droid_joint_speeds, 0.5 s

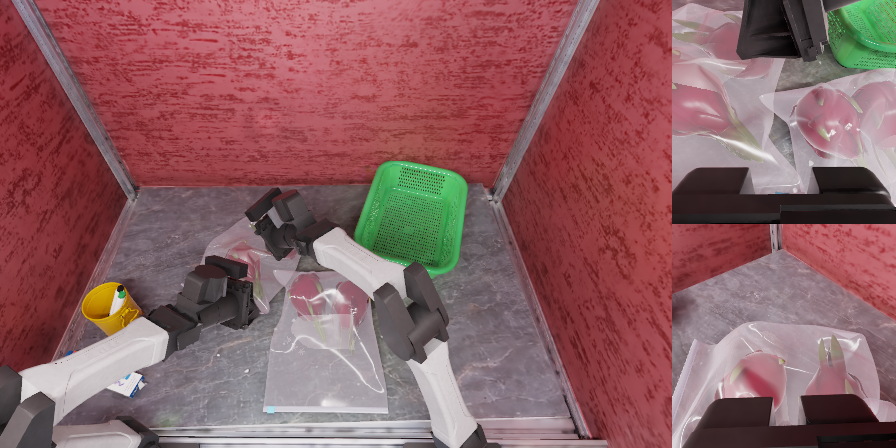R joints 39 128 108 -18 -14 -10, 442 95 109, 44 67 -60, 83 -56 -2, 0. L joints -29 75 38 -4 6 -12, 283 117 77, 61 -46 -65, -42 -88 23, 11. Camera -119 -61 886, 64 -1 -77, 0 -100 1

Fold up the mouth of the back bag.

[0.08, 0.11, -0.11, 0.22, 0.04, 0.05, 1.00, -0.01, -0.01, -0.01, 0.01, 0.00, 0.00, 1.00]
